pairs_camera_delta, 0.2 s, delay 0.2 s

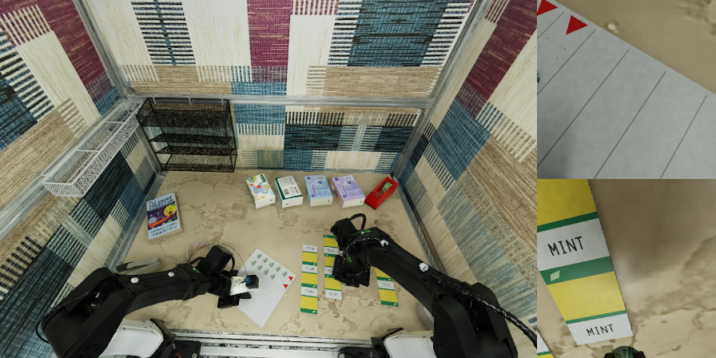R 242 323 755, 2 71 71, 94 23 -26, 12. L -69 378 772, 66 53 53, -3 72 -69, 0. Camera 834, -1 -69 -72

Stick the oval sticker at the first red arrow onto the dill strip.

R: position x=+65 y=+8 z=-6 rotation rx=+0.2 ry=-6.9 rz=-5.7 grip=-5 | L: position x=-5 y=+6 z=+4 rotation rx=-0.8 ry=-2.1 rz=+0.7
